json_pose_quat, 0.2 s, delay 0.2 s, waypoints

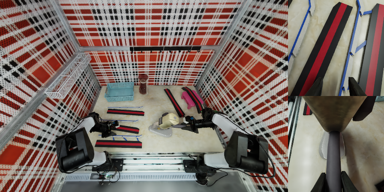R 230 -223 116, 9 78 -62, 99 -10 1, 24. L 212 297 52, 11 -55 -82, -97 -24 4, 41. Camera -43 58 798, 64 1 -77, 1 -100 0
{"right": {"position": [0.230, -0.223, 0.116], "rotation": [0.288, -0.666, -0.605, -0.328], "gripper": 0.024}, "left": {"position": [0.212, 0.297, 0.052], "rotation": [0.195, 0.756, -0.584, 0.222], "gripper": 0.041}}

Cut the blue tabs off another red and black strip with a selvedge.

{"right": {"position": [0.160, -0.219, 0.121], "rotation": [0.337, -0.663, -0.607, -0.282], "gripper": 0.000}, "left": {"position": [0.192, 0.256, 0.057], "rotation": [0.222, 0.728, -0.600, 0.248], "gripper": 0.042}}
